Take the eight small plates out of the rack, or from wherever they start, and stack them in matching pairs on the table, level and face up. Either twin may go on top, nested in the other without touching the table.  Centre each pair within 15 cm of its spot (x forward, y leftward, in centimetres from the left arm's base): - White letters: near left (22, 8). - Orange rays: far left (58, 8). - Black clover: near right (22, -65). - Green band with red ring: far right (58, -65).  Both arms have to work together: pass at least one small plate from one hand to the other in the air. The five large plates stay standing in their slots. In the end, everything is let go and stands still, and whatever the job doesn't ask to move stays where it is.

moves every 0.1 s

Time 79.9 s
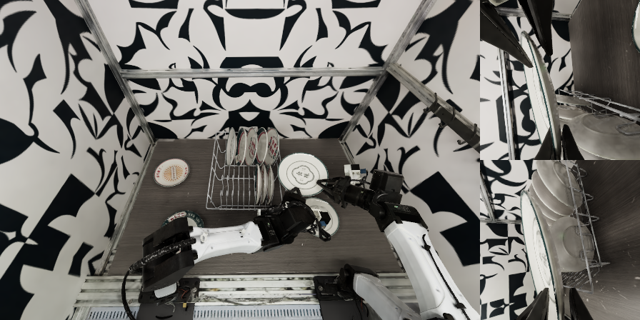C552 R571643335434543562544588485012 L551648332541526587494596474005

R500500500500500500481
R500500499500499500495
R500500499499499500495
R499500499499499500495
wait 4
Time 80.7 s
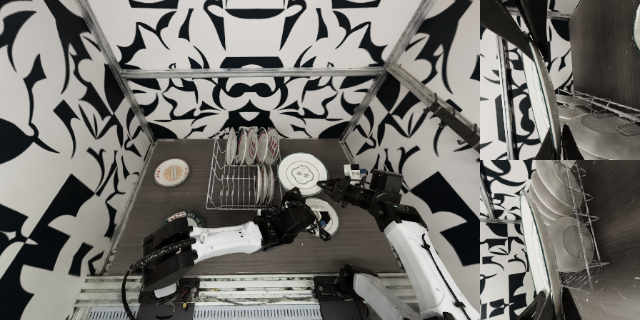C552 R571643336434543561544588485005 L551648332541526587495596473005

L500499500501501501521
L500499500501501501521
L500500499500501501516
R500493501504500500495 L499503499
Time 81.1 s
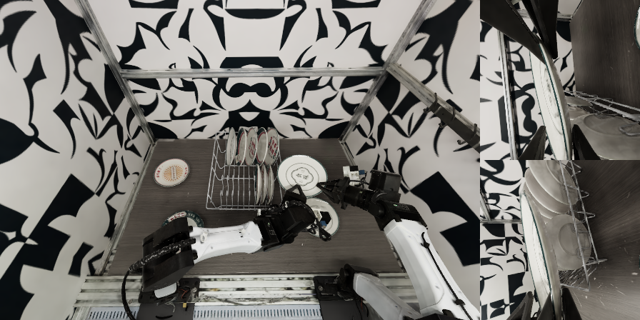C552 R571645335434546560544588481005 L552647332542526587493597475025

R500492501504500500495 L499503499
R500492501504500500495 L499502499
R499493501504500500495 L494500488
R499493501504500500495 L489497478
R500494502504500500495 L484495471
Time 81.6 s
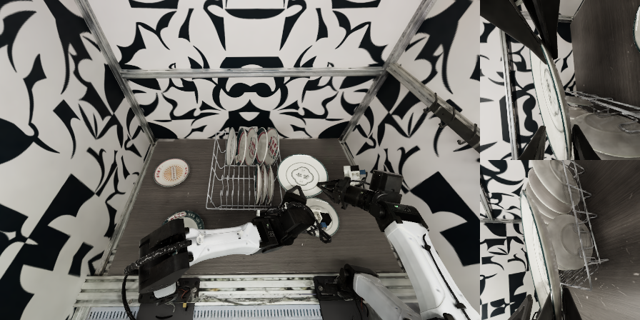C552 R571644335434544561544588483005 L551645329543525587494597475025

R501497503 L482497468
R511505507499500498495 L485503479499498501500
R520512510496500497495 L488510491499496502500
R529518506493500498495 L490521499498496505500
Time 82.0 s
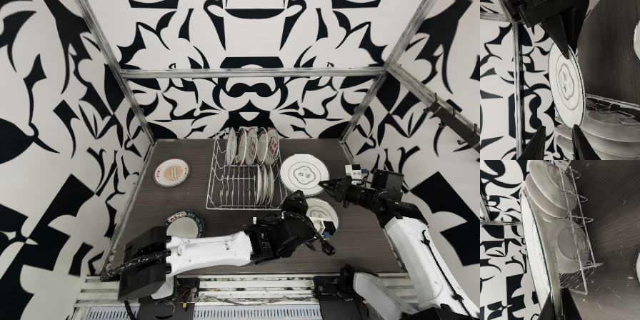C552 R573645336435546561545587483005 L549637321546521586499597477025

R530519498493498499495 L492527500497497507500
R524520486494496501495 L490528502495496505500
R518521479495494503495 L488529503492495502500
R512523474495493505495 L484527506488493497500
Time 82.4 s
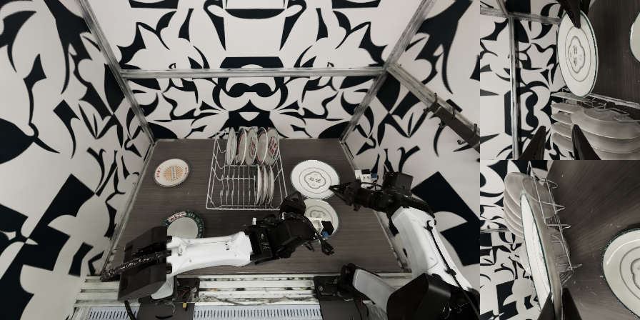C552 R587654336441554560549583474005 L548640322544524587501596473025

R509526472495493507495 L480523509485491492500
R506529471495493508495 L477521511482490489500
R504532469495494510495 L476519509480490486500
R502532468495495511495 L477518507479490485500
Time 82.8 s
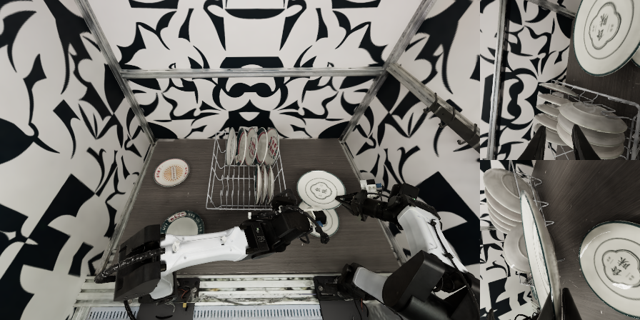C552 R595664330440557557550582471005 L542642325539531587517590461025

R500531469495495511495 L479518506479490485500
R497529469496495511495 L480518506479490485492
R494528468496495512495 L480517506479489484492
R491529468496496512495 L480514505478489484500
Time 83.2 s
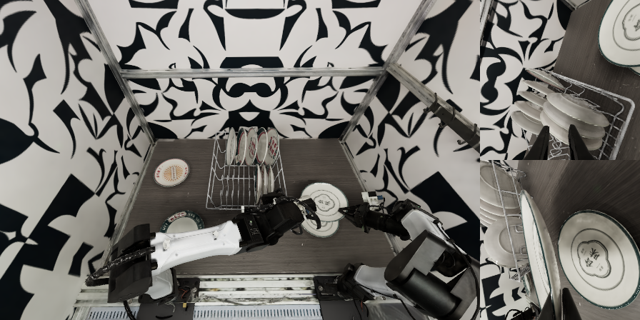C552 R599675323439558554550581470005 L536646328536540585537577448018

R488529468496496512495 L481511505478489483500
R485529472496497511495 L482510504479489483500
R483529476496499511495 L482510503479489483500
R484518483497499510495 L482511502479489484500
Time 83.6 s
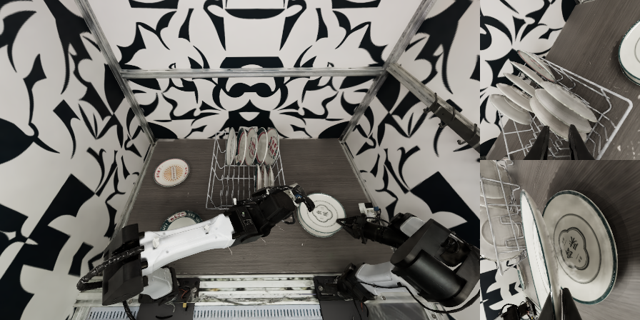C552 R599685316436557551549582470005 L530646330534548581556558441018

R486507488497500509495 L482511502478489484500
R488499492497500509495 L483510501478489484500
R486496492496501510495 L483510500478489484500
R485496491495501511495 L484510500478489484500
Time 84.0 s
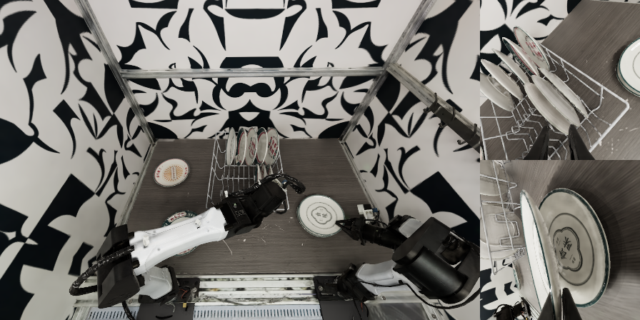C552 R599687316436557552551582472005 L525647332535556575572536440018

R485496491495502512495 L484510499478489485500
R485496491495502511495 L484510499478489485500
R486495492495502511495 L484509498478489485500
R489494495497501509495 L484509498478489485500
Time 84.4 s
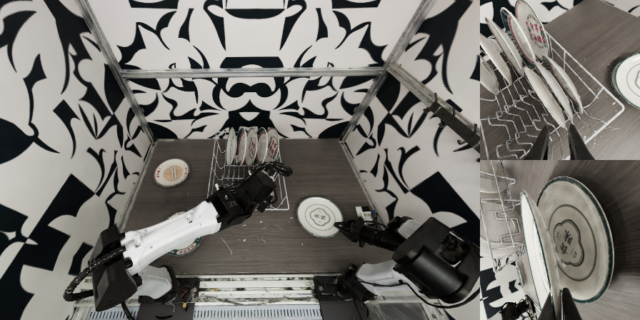C552 R597688314434556550547583470005 L520648334536563569583511446018

R493494497498501507495 L485508498478489484500
R496495499499501505495 L486509498478489484500
R498497500 L487509497478489485500
L490511498477489485500
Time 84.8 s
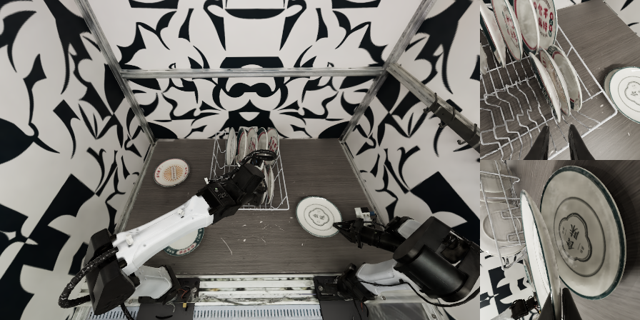C552 R596686314431553550542585468005 L516649335540568562589487457018

L492512498477489485500
L497517502479490487500
L502522503482492490500
L505522503486495493500
